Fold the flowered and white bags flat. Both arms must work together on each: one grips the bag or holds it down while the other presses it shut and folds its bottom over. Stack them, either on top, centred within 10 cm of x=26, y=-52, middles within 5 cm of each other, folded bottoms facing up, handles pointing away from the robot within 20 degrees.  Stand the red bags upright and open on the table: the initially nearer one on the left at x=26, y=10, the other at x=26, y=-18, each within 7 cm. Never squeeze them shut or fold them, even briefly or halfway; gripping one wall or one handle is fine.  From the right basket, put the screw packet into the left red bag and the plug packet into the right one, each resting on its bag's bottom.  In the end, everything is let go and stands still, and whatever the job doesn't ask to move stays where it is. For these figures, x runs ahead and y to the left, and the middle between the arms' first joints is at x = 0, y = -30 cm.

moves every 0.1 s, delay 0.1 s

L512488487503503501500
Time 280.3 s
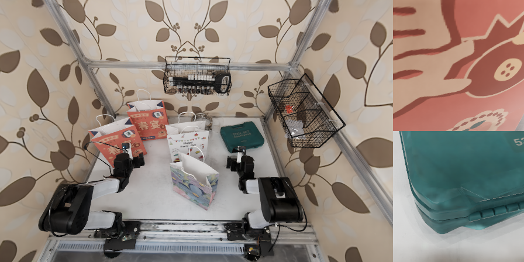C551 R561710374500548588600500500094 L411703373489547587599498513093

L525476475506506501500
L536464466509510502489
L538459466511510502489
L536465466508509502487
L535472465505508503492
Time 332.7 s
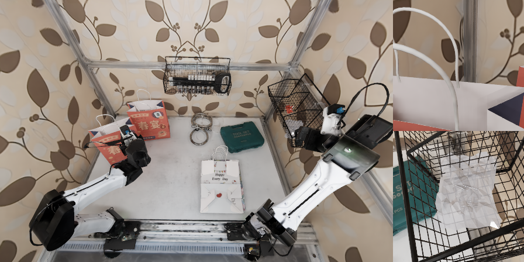C551 R604615342520559578597500475093 L415650370435501576576502565024

L501496501
hold
hold
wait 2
R504504514498498501500
R509508527497496501500
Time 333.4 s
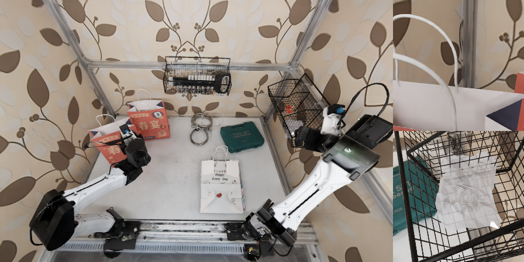C551 R604615342520559578597500475093 L416649370435500576576501565024

R512510534496496501500
R515511540496496500500
R515508540497497499500
R513504537499497498500
R514505538499497498500
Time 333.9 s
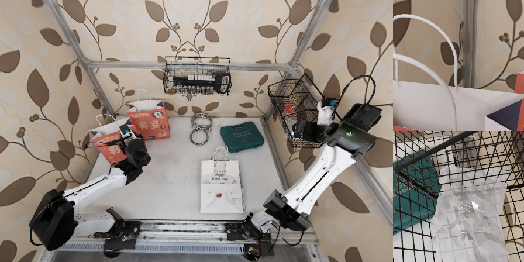C551 R608620353513564575598501481093 L416649370435500576576501565024

R514506540498496499500
R513505538498496499500
R510516535495495500500
R506529529491493501500
R502525519491494500500
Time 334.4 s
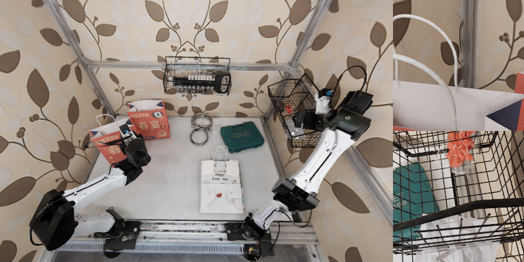C551 R615623369511566575599500486093 L416649370435500576576501565024

R501529514490492499500
R499532510489490499500
R497534509489489499500
R497537509489489499500
R497528507491491499500
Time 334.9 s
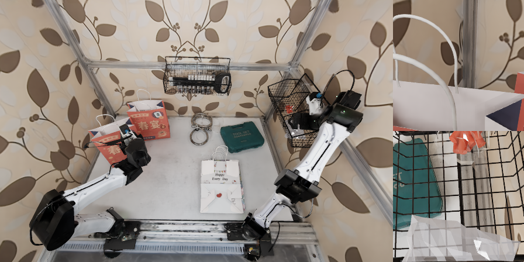C551 R617635375504575566600499495093 L416649370435500576576501565024

R496525505491494499500
R497522505492497499500
R496518504493498500500
R497515502494499500500
R498510502496499500500
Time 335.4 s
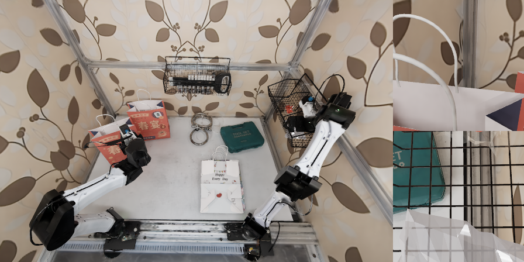C551 R616642376501580560600498500093 L416649370435501576576501565024

R501510499496503501500
R504510497495507501500
R506509496495510501495
R507504495496511500495
R505502495497510500494
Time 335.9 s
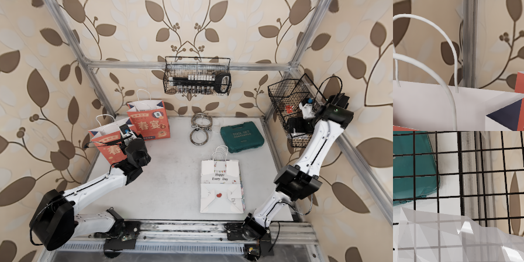C551 R617645375504583556600499494090 L416649370435501576576501565024

R506501494497511500494
R507501493497512500495
R507500492497511500500
R506500493498509499500
R505500493498507499500
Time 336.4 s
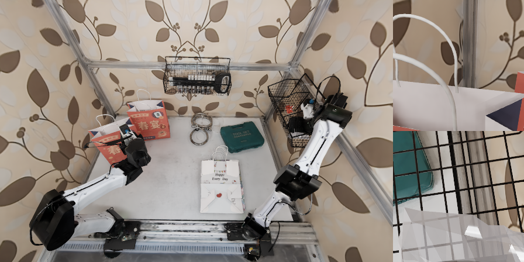C551 R618646375508584554599500485083 L416649370435501576576501565024

R504500494498505499500
R504500494498504499500
R503500495498504499500
R503500495498504499500
R503500495498503499500
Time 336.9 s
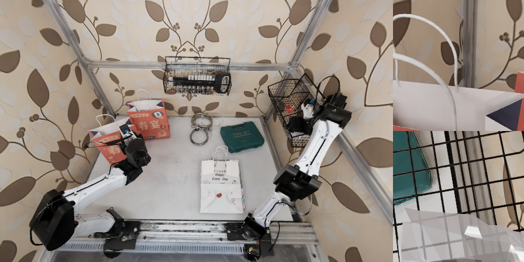C551 R619646375509584553599500483083 L416649370435501576576501565024

R502500495
R502500496
R502500496
R502500497
R502500498
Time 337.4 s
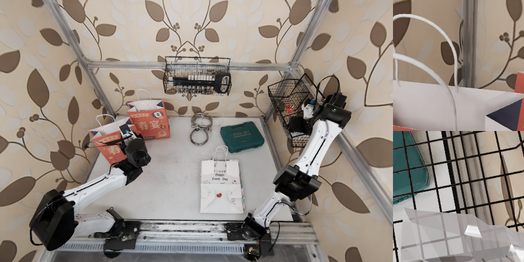C551 R619646374510584552598500481083 L416649370435501576576501565024

R501500498
hold
hold
hold
R503500502500507500500
R505500502499514501500
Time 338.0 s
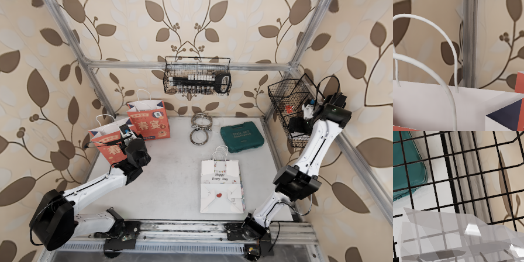C551 R619646373511585551598499480083 L416649370435501576576501565024

R505500502499513501500
R504500503500510501500
R503501506501505501495
R502502508501503501495
R502501509502502501490
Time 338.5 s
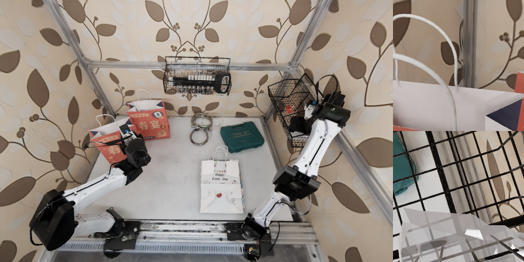C551 R620645372517586547595498470081 L416649370435501576576501565024

R501501510502500501490
R500502510502499501490
R500502509502499500495
R500502509502499500495
R501502508502499500495
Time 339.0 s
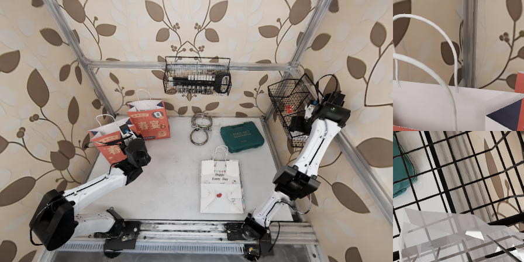C551 R620645372517586547594499467079 L416649370435501576576501565024

R502502507502499500505
R499495504503499499500
R495487501505499499500
R493479497507499498500
R491472495509499497500
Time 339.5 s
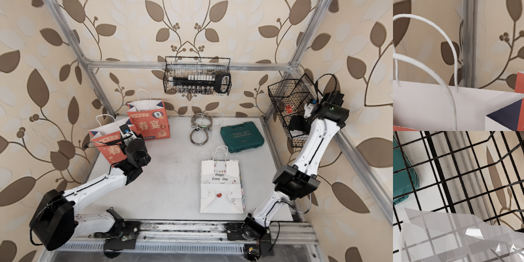C551 R620645374517585549595499468079 L416649370435501576576501565024

R487461490512500496500
R483450485515500495500
R479440477517501494500
R476438471518501495500
R473437466518500496500
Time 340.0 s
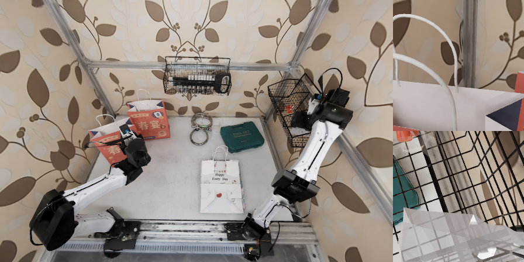C551 R619634373524577559594497466079 L416649370435501576576501565024

R472439464518499497500
R476457472513498499500
R481471480508498500500
R485484487504498501500
R488490490502498502500
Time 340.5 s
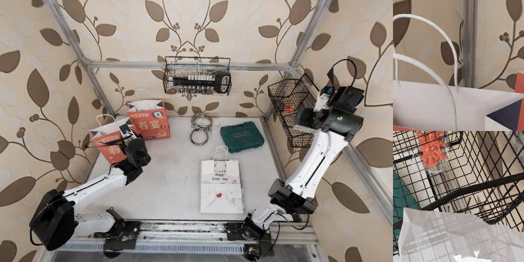C551 R613618365529565570593497465079 L416649370435501576576501565024

R488494491501498502500
R488495491501498502500
R490496491
R491496491
R493496493
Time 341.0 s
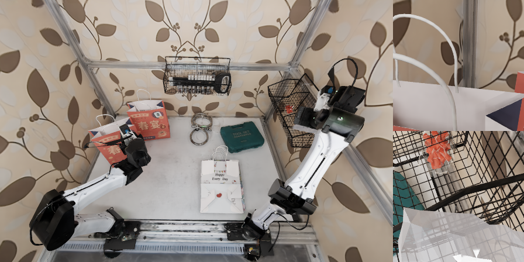C551 R612618365527565571594499466079 L416649370435501576576501565024

R495495495
R498497498
hold
R502502502
R502501502
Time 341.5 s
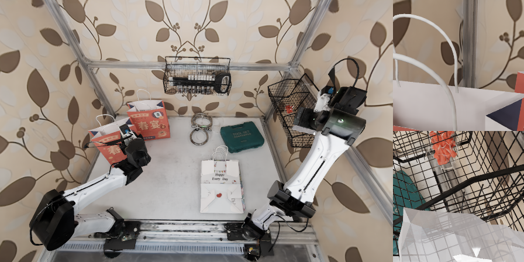C551 R610616363527564572594499466079 L416649370435501576576501565024

R502501502
R502501502
R502501502
R502501502
R502501502
R502501502
R501501502
R487505503499497500500
R472508505497495500500
R460510505496493500500
R467502501499495499500
R470502497499496499500
R470505498499496498500
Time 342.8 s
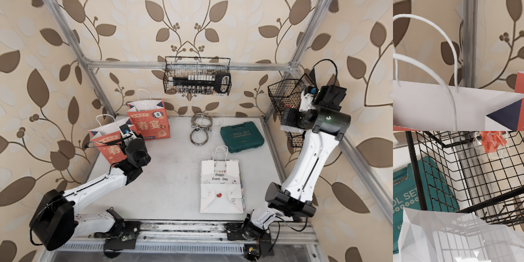C551 R599620367518568571597500475079 L416649370435501576576501565024

R462510502497493498500
R472507502498495498500
R475507502499496498500
R473509503499495498500
R463513504497493498500
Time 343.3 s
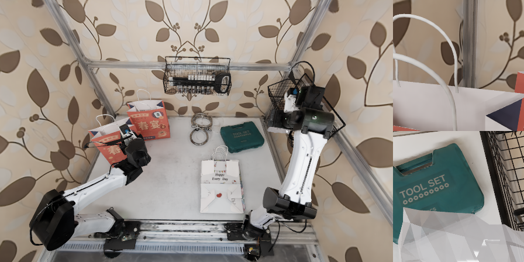C551 R586625369511572569599500485079 L416649370435501576576501565024

R473506502499495498500
R475507502499496498500
R474511503499496498500
R465515505497493498500
R474510503499495499500
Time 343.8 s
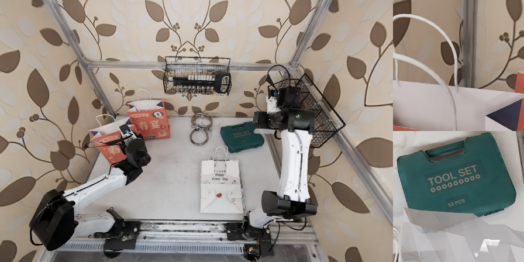C551 R572631372503575566600499496079 L416649370435501576576501565024

R477509503499496498500
R475514505498496498500
R466519506497494498500
R475515505498496498500
R476517507497497498500
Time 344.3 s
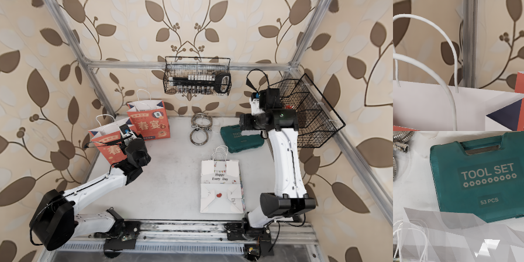C551 R559636375496578563600499507079 L416649370435501576576501565024

R474519509497496498500
R466525510496494498500
R475522507496496498500
R476522507496497497500
R474521507497497497500
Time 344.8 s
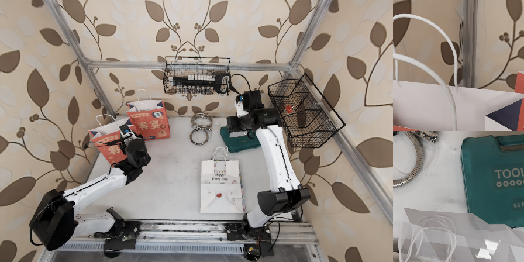C551 R548643378491580559599499516079 L416649370435501576576501565024

R467525507497495497500
R475522506497496498500
R477523506497497498500
R475523506498497498500
R466527505497495497500
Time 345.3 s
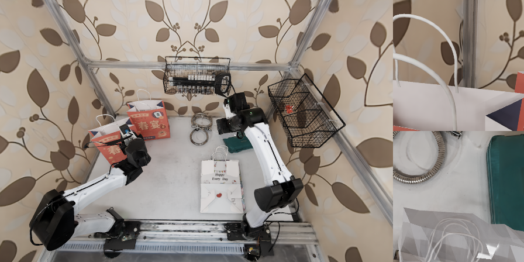C551 R537650380488583555597499523079 L416649370435501576576501565024

R474523504497496497500
R475525505498496497500
R475526504498497497500
R468529503498495498500
R475524503498497498500
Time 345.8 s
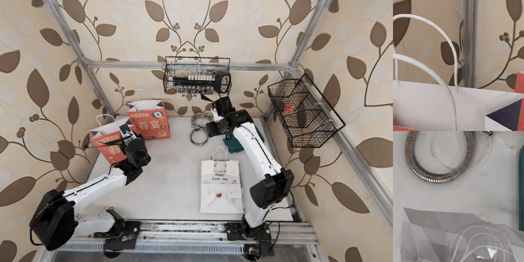C551 R524658382484584551595499530079 L416649370435501576576501565024

R476525503498497498500
R474525502499497498500
R467529502499495498500
R475526501498496497500
R475527501499496497500
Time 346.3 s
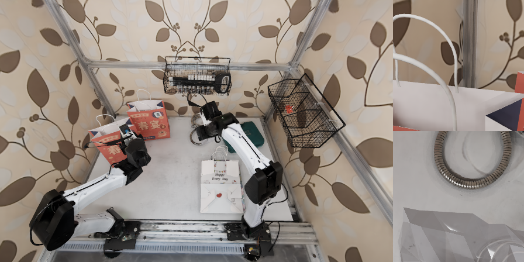C551 R512667383481586548593500537079 L416649370435501576576501565024

R474527501499497498500
R468530499499495498500
R475526499499496498500
R476528499499496497500
R475528499500496498500
